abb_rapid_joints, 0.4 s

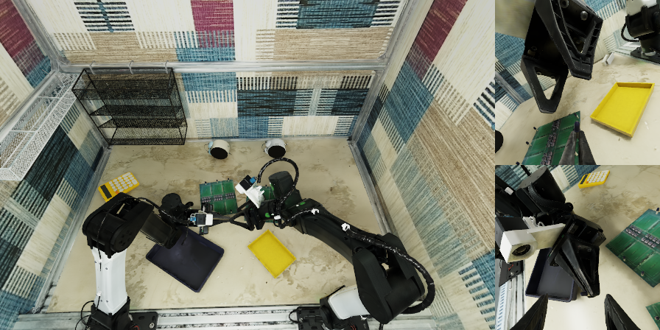R joints 28 81 47 -8 -45 -4, 267 -36 162, 14 87 -47, 82 -37 -43, 55. L joints -27 119 39 79 69 30, 277 -6 114, -9 -100 0, -87 8 -48, 3. Camera -127 -61 884, 63 -1 -77, -3 -100 -1
T_ROB_R: MoveAbsJ [28.1,81.1,47.5,-8.4,-44.8,-3.8], vmax, fine, tool0;
T_ROB_R: g_MoveTo 54.7;
T_ROB_L: MoveAbsJ [-26.7,118.9,39.2,79.3,68.6,29.7], vmax, fine, tool0;
T_ROB_L: g_MoveTo 3.0;

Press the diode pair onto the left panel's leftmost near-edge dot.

T_ROB_R: MoveAbsJ [34.6,79.9,51.7,-14.6,-30.9,-19.2], vmax, fine, tool0;
T_ROB_R: g_MoveTo 55.1;
T_ROB_L: MoveAbsJ [-26.7,119.4,39.3,79.4,69.2,8.1], vmax, fine, tool0;
T_ROB_L: g_MoveTo 0.0;
